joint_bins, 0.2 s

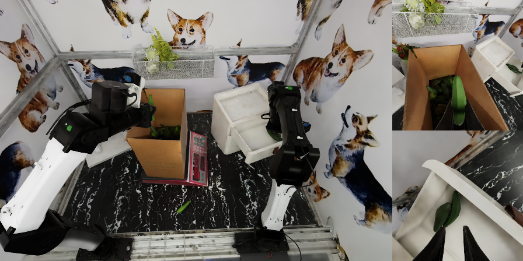R joints -11 114 123 -90 19 113, 387 -427 237, 10 -36 -93, -82 50 -28, 27. L joints -38 84 112 -57 -11 -16, 325 87 446, 80 -38 -47, -35 -92 15, 15. Camera -122 -47 854, 65 -2 -76, -4 -100 -1

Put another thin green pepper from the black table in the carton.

128 128 128 128 128 128 71 128 128 129 127 128 128 29
